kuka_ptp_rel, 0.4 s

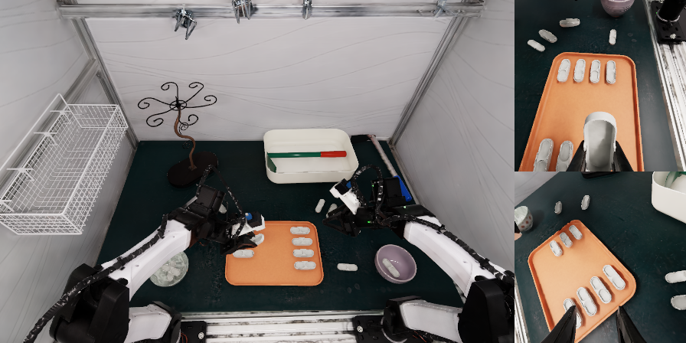R joints 7 69 43 -30 -43 -23, 270 -158 155, 33 72 -61, 75 -59 -30, 38. L joints -27 74 46 -32 42 50, 209 75 147, 3 -77 -64, -100 -3 -2, 23. Camera -142 77 865, 65 -3 -76, -3 -100 1

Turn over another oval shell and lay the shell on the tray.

R: PTP_REL {A1 -4.55, A2 8.79, A3 7.62, A4 -8.71, A5 10.34, A6 -0.50}
R: GRIP(39.1)
L: PTP_REL {A1 -4.56, A2 2.96, A3 3.73, A4 -7.73, A5 -11.77, A6 0.87}
L: GRIP(17.9)
